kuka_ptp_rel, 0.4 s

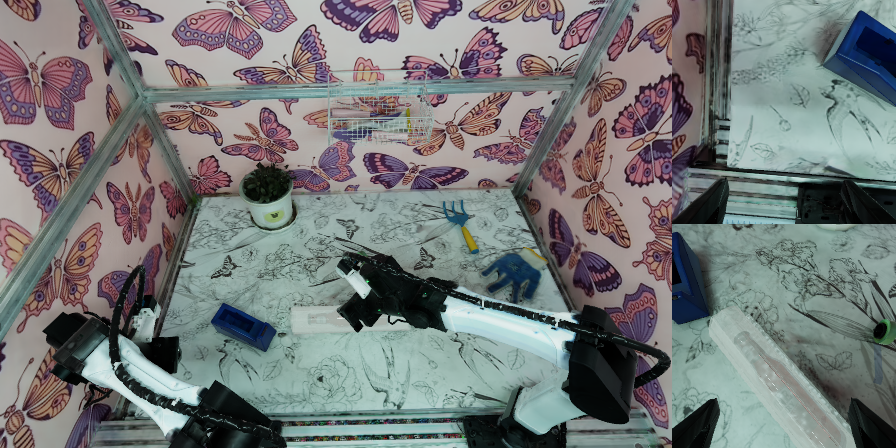R joints 54 89 63 -22 4 3, 261 31 154, 45 51 -73, 75 -66 0, 89. L joints 62 62 58 -76 15 55, 129 446 166, 33 3 -94, 8 -100 0, 79. Camera -121 65 889, 64 0 -77, -2 -100 -2

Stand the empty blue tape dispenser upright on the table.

R: PTP_REL {A1 -5.14, A2 -6.93, A3 -5.77, A4 -0.84, A5 -0.72, A6 -0.86}
R: GRIP(90.4)
L: GRIP(79.6)
